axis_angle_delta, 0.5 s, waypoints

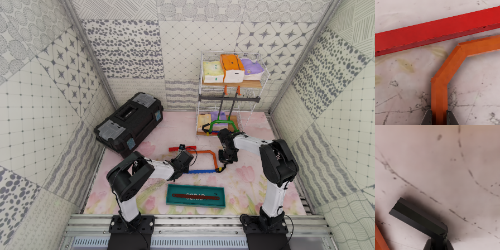R 312 -170 16, 0 0 -100, -10 -99 0, 13. L 313 88 15, 63 -8 -77, -14 -99 -1, 15. Camera -119 62 894, 63 -1 -78, 0 -100 1

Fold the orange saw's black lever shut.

right position: 1.2 1.3 0.0; rotation: 0.02 -0.04 1.00 14.2; gripper: 0.0
left position: 0.1 0.2 0.0; rotation: 0.09 0.05 0.99 0.4; gripper: 0.0
